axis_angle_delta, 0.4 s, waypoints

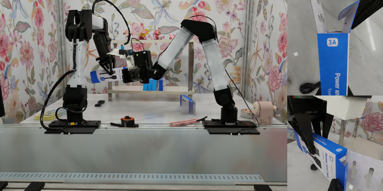R 261 126 183, 84 53 -11, 54 -84 8, 0. L 308 202 188, -8 -32 -94, -96 28 -1, 21. Camera -1071 -17 333, 98 4 -19, 4 -100 -1

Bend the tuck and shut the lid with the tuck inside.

right position: 0.2 -0.8 0.8; rotation: 0.51 -0.49 -0.71 1.7
left position: -0.4 0.3 0.0; rotation: 0.81 0.58 -0.07 1.2; gripper: 2.0
